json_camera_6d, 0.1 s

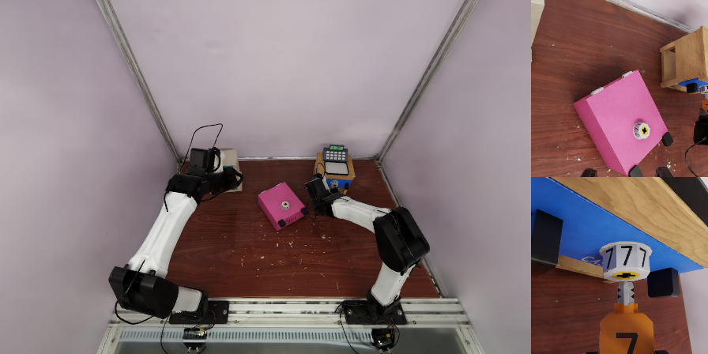R 305 76 926, 56 -18 81, 70 -41 -58, 29. L -105 9 758, 47 -6 88, 82 -33 -46, 35. Camera 873, -2 -64 -77
{"right": {"position": [0.305, 0.076, 0.926], "rotation": [-0.435, -0.895, 0.100, 0.702, -0.407, -0.584], "gripper": 0.029}, "left": {"position": [-0.105, 0.009, 0.758], "rotation": [-0.321, -0.941, 0.110, 0.823, -0.334, -0.460], "gripper": 0.035}}

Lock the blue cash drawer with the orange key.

{"right": {"position": [0.306, 0.074, 0.929], "rotation": [-0.434, -0.895, 0.105, 0.701, -0.408, -0.585], "gripper": 0.000}, "left": {"position": [-0.105, 0.009, 0.758], "rotation": [-0.321, -0.941, 0.109, 0.823, -0.334, -0.460], "gripper": 0.036}}
